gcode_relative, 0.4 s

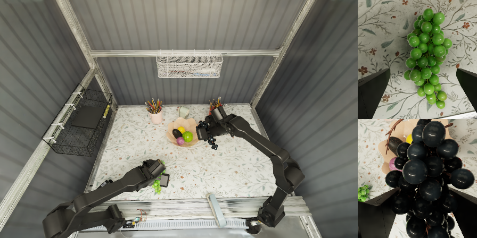R 383 -98 203, 37 39 -84, 35 -90 -26, 52. L 196 196 84, 40 -7 -91, -21 -98 -2, 85. Camera -69 56 898, 63 -1 -78, -3 -100 -1

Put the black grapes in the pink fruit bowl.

T1 G91 G1 X85.1 Y30.5 Z-42.8 A3.8 B0.2 C-1.5 S18.5
T2 G91 G1 X0.0 Y0.0 Z0.0 A0.0 B0.0 C0.0 S86.0
